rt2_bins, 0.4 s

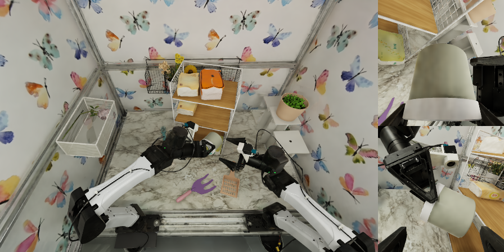R 232 -96 302, 44 90 -2, 87 -42 26, 89. L 248 -11 294, 38 -80 -46, -40 -59 70, 77. Camera -120 62 896, 63 0 -77, -1 -100 -1

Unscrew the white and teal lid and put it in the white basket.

0 131 127 128 92 86 141 1 131 124 135 162 172 139 55
